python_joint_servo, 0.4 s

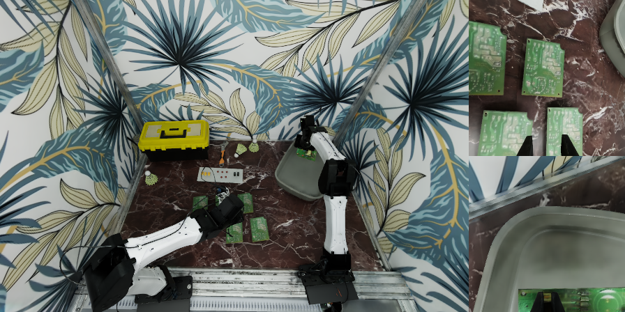R joints -4 141 129 -50 13 20, 589 -380 91, 44 -24 -86, -46 -89 2, 7. L joints -57 78 48 -20 -11 -62, 226 22 130, 49 -42 -77, 2 -87 49, 23. Camera -93 67 887, 63 -6 -78, -9 -100 1
right.servo_j([-0.075, 2.455, 2.260, -0.876, 0.224, 0.354])
right.gripper.move(0.007)
left.servo_j([-0.993, 1.364, 0.834, -0.351, -0.198, -1.079])
left.gripper.move(0.023)

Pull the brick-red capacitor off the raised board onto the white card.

right.servo_j([0.105, 2.139, 1.869, -0.958, 0.419, -0.214])
right.gripper.move(0.000)
left.servo_j([-0.713, 1.406, 0.916, -0.095, 0.310, -1.131])
left.gripper.move(0.022)
